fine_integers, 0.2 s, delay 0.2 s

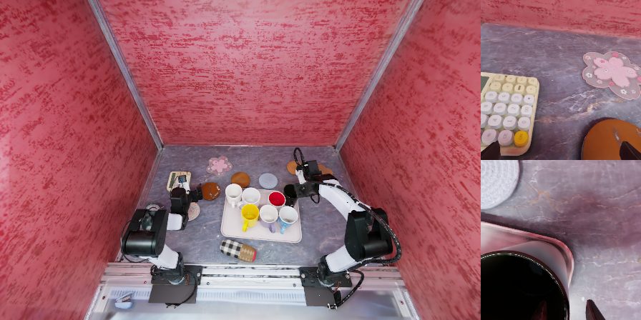R 348 -247 98, 37 6 -93, 17 -99 0, 32. L 382 301 85, 93 0 -37, 3 -100 9, 95. Camera -149 37 928, 64 1 -76, 1 -100 0
34755,-24712,9788,-30402,-2534,-5997,3153,38156,30100,8487,25489,1213,17363,9540

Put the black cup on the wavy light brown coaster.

35964,-24762,8781,-30339,-2542,-6402,1224,38159,30101,8496,25486,1214,17367,9540
